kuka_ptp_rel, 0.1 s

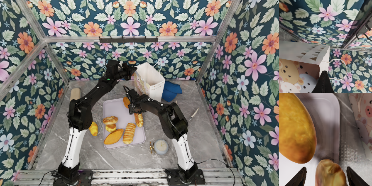R joints 36 123 92 -37 9 24, 414 -38 40, 37 7 -93, 18 -98 -1, 69. L joints -22 136 124 3 29 -85, 600 -32 273, 62 -77 -16, 9 -13 99, 0. Camera -124 -52 893, 63 -1 -77, -1 -100 0

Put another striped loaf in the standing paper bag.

R: PTP_REL {A1 -0.02, A2 0.04, A3 -0.03, A4 0.12, A5 -0.01, A6 -0.02}
R: GRIP(69.6)
L: PTP_REL {A1 0.00, A2 0.00, A3 -0.09, A4 0.09, A5 0.00, A6 0.00}
